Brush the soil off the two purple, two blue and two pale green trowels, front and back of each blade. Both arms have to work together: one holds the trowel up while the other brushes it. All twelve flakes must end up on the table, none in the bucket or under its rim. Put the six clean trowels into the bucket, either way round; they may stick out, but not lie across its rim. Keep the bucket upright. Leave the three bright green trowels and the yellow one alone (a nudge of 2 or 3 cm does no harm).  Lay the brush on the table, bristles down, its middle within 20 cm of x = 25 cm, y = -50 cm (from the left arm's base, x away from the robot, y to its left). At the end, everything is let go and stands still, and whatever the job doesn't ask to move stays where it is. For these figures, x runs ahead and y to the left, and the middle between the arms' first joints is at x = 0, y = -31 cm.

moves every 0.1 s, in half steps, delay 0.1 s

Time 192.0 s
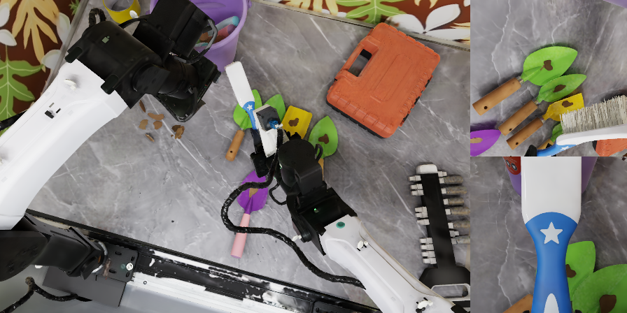C577 R510660303461548579590502543022 L486639311530592526559461570046

L506502455532522511500
L507504457534522512500
L505506458530520511500
L507508453532520511500
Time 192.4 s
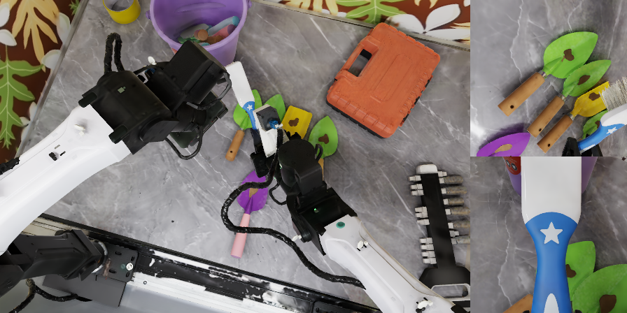C577 R510660303461548579590502543022 L488644300525592531572461557046

L506510455534520512500
L505508458530518511500
L505510457531518509500
L505512458533518510500
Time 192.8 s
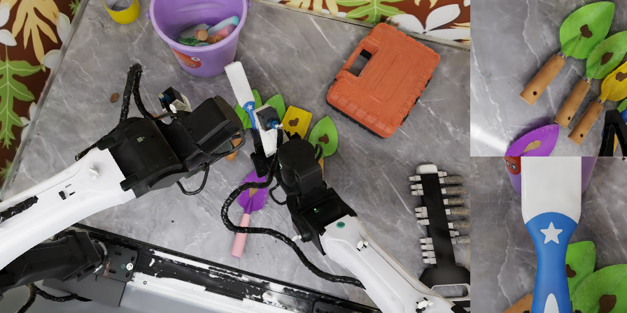C577 R510660303461548579590502543022 L489650289522591536582463543046

L504512460531518509500
L507512457531518509500
L507514457533518510500
L506512461529516508500
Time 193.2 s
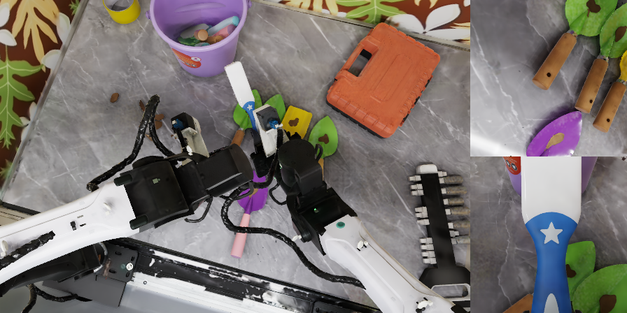C577 R510660303461548579590502543022 L491656279520588543590466528046

L506514459529516508500
L507514457531516509500
L505514458529514508500
L506518455528516510500
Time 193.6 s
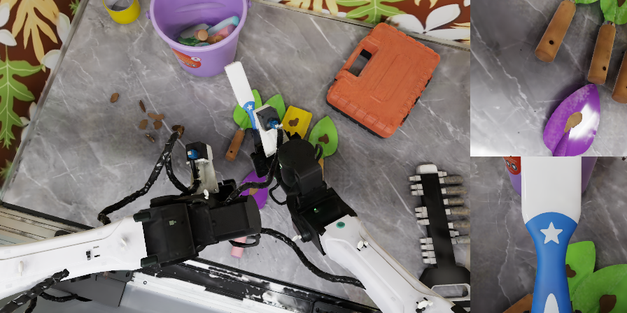C577 R510660303461548579590502543022 L493661268520585549595472510046

L505524457528514512500
L504526460525512513500
L503526456527514514500
L502524453529514514500
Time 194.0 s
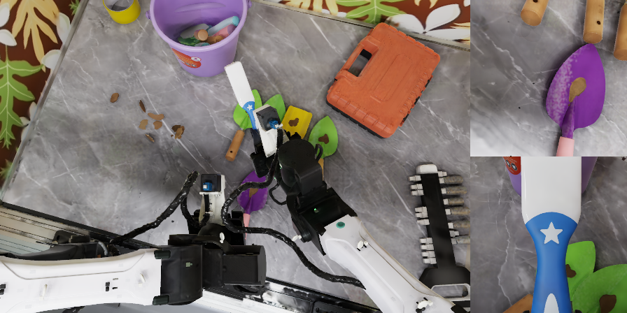C577 R510660303461548579590502543022 L495665258520581555598479495046

L502520460525514513500
L500516459527514514500
L500508463526512511500
L502504464525512513500
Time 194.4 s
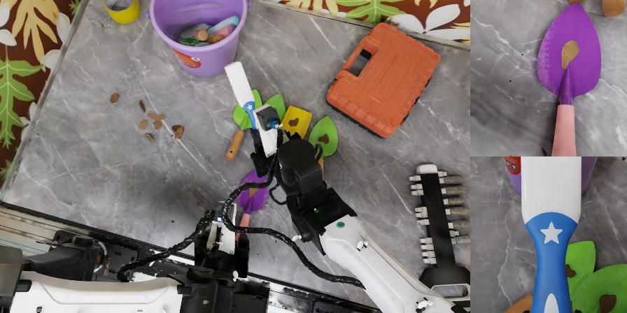C577 R510660303461548579590502543022 L497671248521577560598488482046

L503494477521508507500
L501488487519504506500
L498486490517504505500
L498488488517506507500
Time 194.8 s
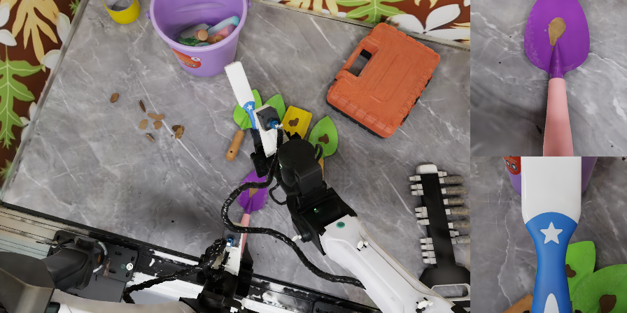C577 R510660303461548579590502543022 L499672241522574564596495474046

L498490490515506506500
L495490496515504506500
L496488498515502506500
L497488497514502504500
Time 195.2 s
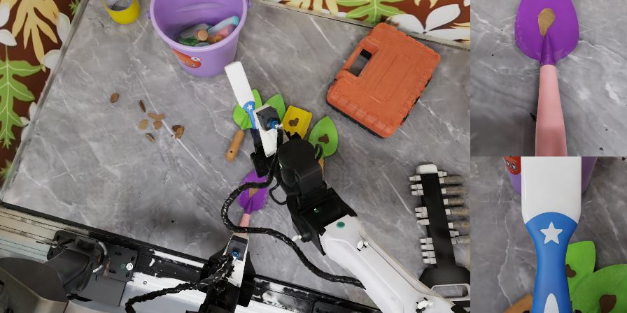C577 R510660303461548579590502543022 L500673237522572566595499469046

L497488497514504504500
L496488500514504504500
L495488507512502503500
L495488511510500502500
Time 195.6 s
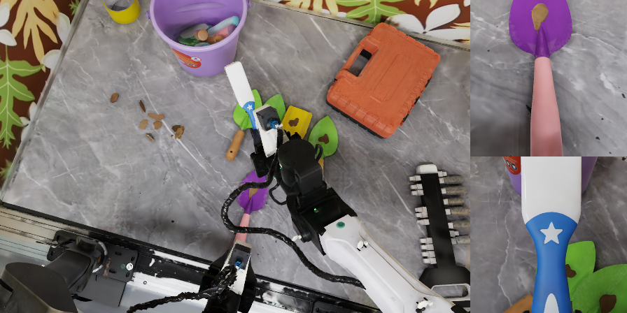C577 R510660303461548579590502543022 L500673235522571567594502467046

L495486513508498501500
L495486513508498501500
L495486511508498501500
L495490511508498501500
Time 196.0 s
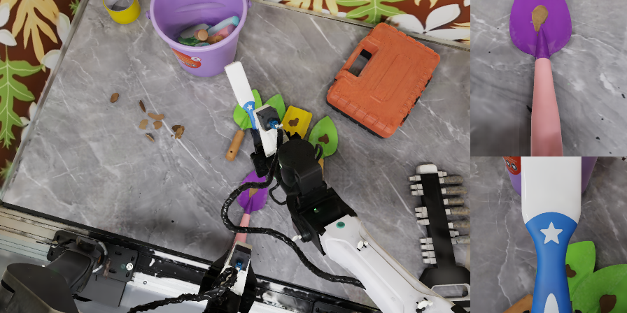C577 R510660303461548579590502543022 L500673235522570568594503467046

L496494509
L498496506
hold
hold
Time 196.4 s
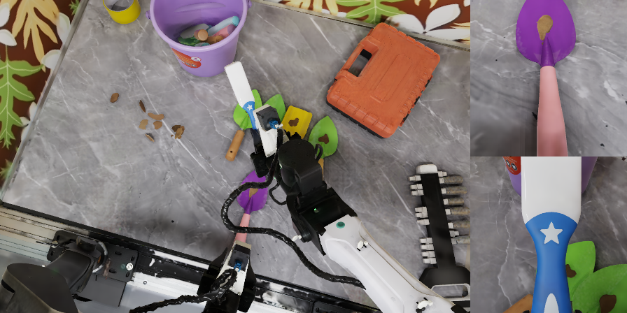C577 R510660303461548579590502543022 L499672236521568570594504467046

hold
hold
L505514509498496499500
L508528517498492499500
L513540521499492497500
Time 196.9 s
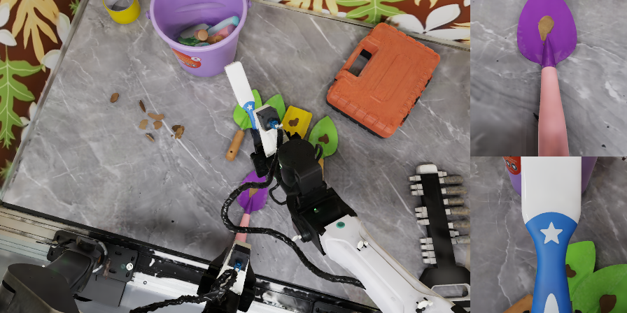C577 R510660303461548579590502543022 L499672236521568570595505468046

L514544523497490497500
L512546518498492495500
L506546516
L504540510
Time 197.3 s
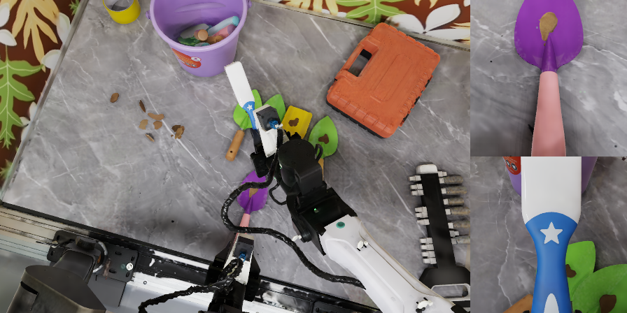C577 R510660303461548579590502543022 L501678240517568571596505472046

L502534510
L505528509
L501528507
L501528507
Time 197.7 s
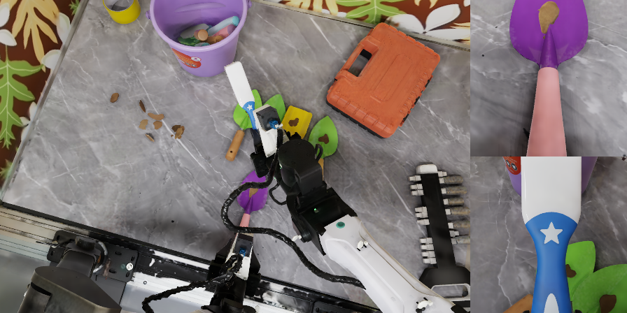C577 R510660303461548579590502543022 L502682241517568571596503474046

L499526508
L499526508
L499524508
L500520506
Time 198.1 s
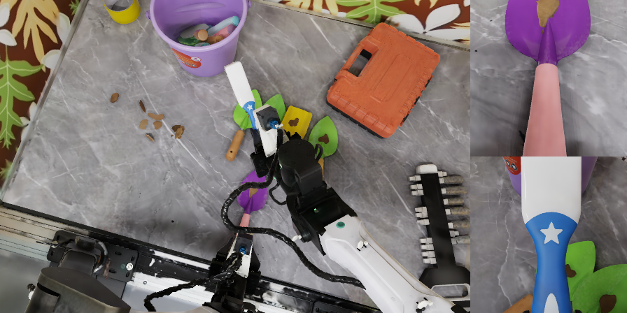C577 R510660303461548579590502543022 L502685241517568571596503474046

L498514506
L498510506
L495508507
L495510507
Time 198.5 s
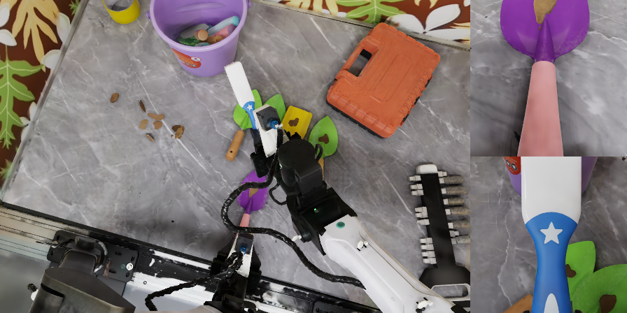C577 R510660303461548579590502543022 L503686241518568571596502474046

L493508506
L496506505
L499504502
hold
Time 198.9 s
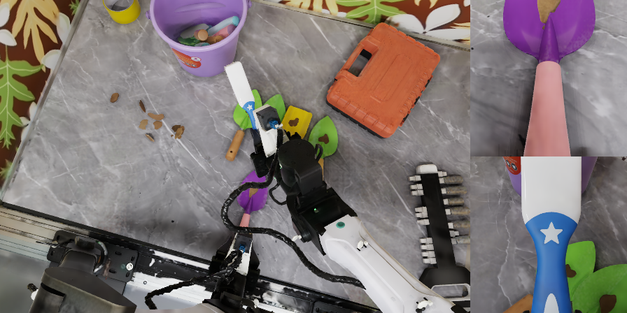C577 R510660303461548579590502543022 L502687242518568571596503473046

hold
hold
hold
L497500501499500502460
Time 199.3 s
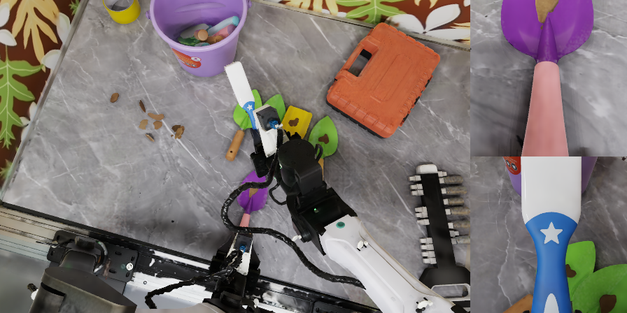C577 R510660303461548579590502543022 L502688242518568571596503473046

L497500501499500502460
L498500499500500500474
L498500499500500500476
L498500499500500500476
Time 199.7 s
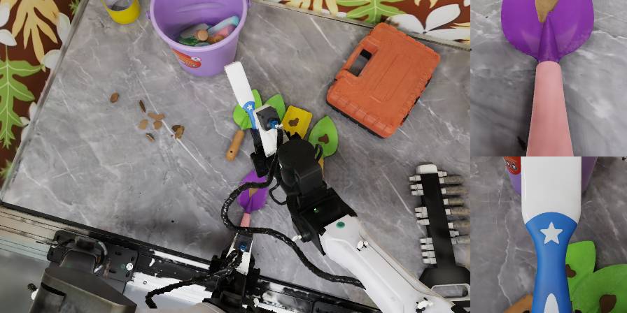C577 R510660303461548579590502543022 L502688242518568571596503473024

L499500497500500500476
R488494502500490500490 L499494493
R477490503501480498490 L497488486
R466486508502472496490 L495478481
R460480511502466494490 L495468476
R460478511504464495490 L500440480
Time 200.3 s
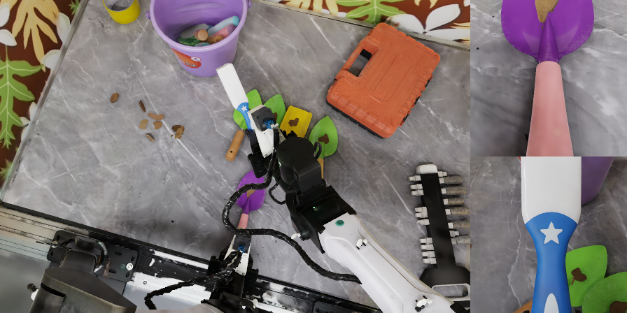C577 R507659303455548575586501551022 L501687242516568572596505473024

R463480510502466494490 L500414489
R474488506502472494490 L500410496498498495490
R472490505500472494490 L484406506495496496490
R472490505500470494490 L466412518496496500490
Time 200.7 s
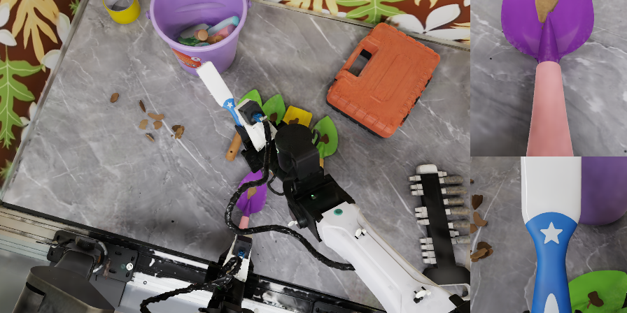C577 R501656304445548569578499563022 L501679240517568572596505473024

R475490507500474496490 L462428519495496502490
R475488507502474496490 L448442530495494502490
R474490504502472496490 L434458537495494507490
R476490505500476496490 L435470535494496508490
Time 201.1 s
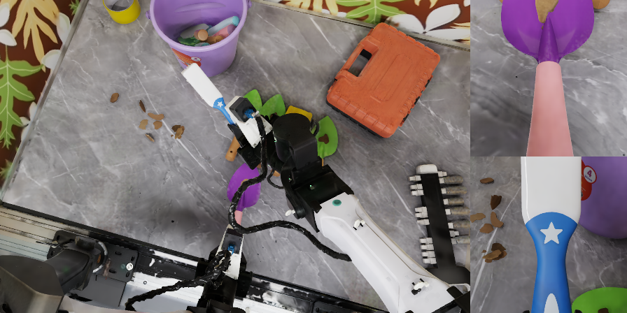C577 R497655305438548562570498572022 L496669244516569571597503475024

R474488504500474496490 L434468537494496508490
R474486504500472496490 L434470537493496506490
R477490503502474496490 L440474533493496506490
R477492503500474496490 L437474536493496506490
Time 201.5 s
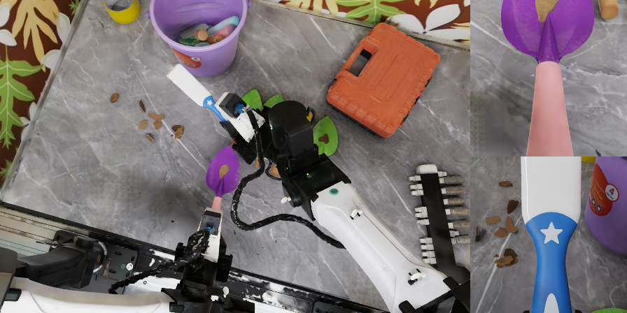C577 R492653306431548555561496579022 L485665251511570570598506479024

R473494502500472496490 L436474538493498506490
R475492502500474496490 L440478533493498506490
R473492502500472496490 L438476534493498506490
R470494498500470496490 L437476536493498506490
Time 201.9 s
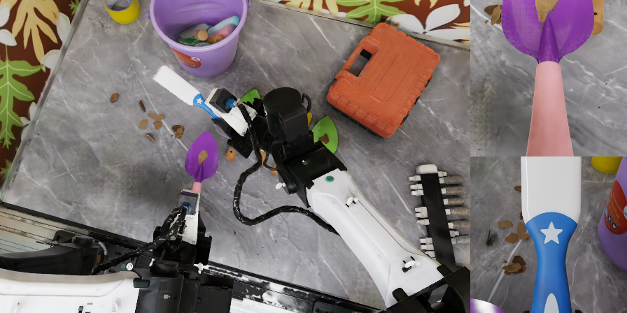C577 R488651307426548547551494586022 L476662257507572569598507483024

R472496499500474496490 L441480532493498506490
R467498497497472497490 L438478534493500506490
R463498495498470495490 L438478534492500508490
R467498497497474497490 L444482530492500508490
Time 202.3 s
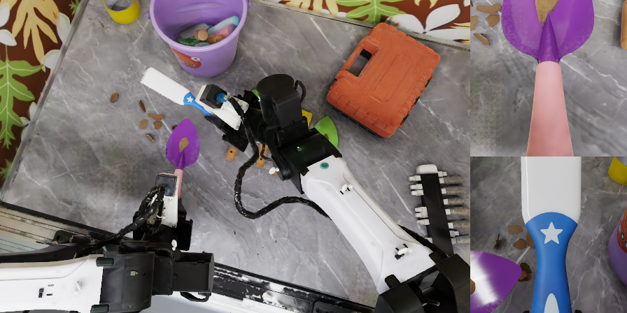C577 R484650308422549540542492591022 L466659264503573568599509486024

R454500491497472497490 L443480532493502506490
R441504486495470496490 L440482533492502508490
R442504488497472497490 L446482529493502506490
R443510485495478496490 L451480529494504504490
